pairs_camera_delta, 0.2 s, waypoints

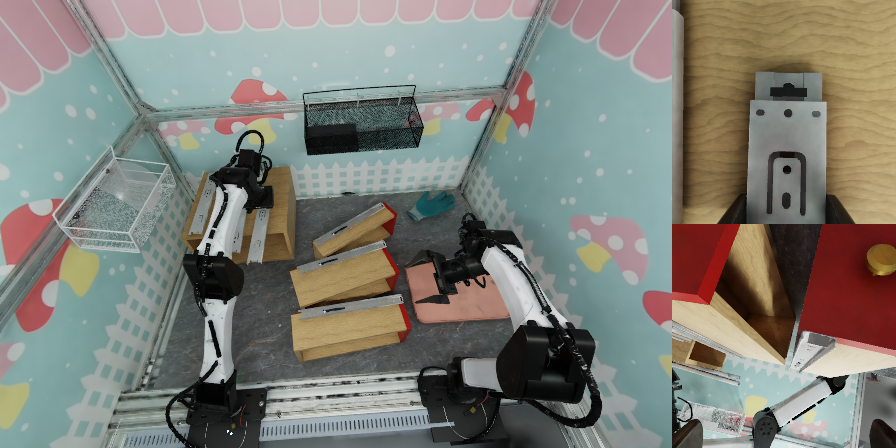R 209 156 727, -74 40 54, 17 89 -42, 92. L -244 -66 929, 2 20 98, 100 -7 0, 41. Camera 863, -3 -63 -77

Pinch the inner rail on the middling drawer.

R: grip=+1 | L: position x=-11 y=-9 z=+10 rotation rx=+2.4 ry=-2.4 rz=+0.0 grip=-41
